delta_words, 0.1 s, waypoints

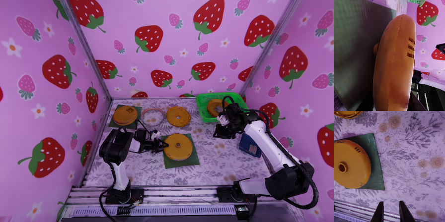R 285 687 388, -29 94 19, 96 29 0, 20. L -8 834 389, 96 27 4, 27 -96 1, 44. Camera 874, 0 77 64, 100 0 0

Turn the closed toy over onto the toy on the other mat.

R right 1 tipaway 0 L left 1 up 47 near 2 ccw 3 tipright 4 close 44
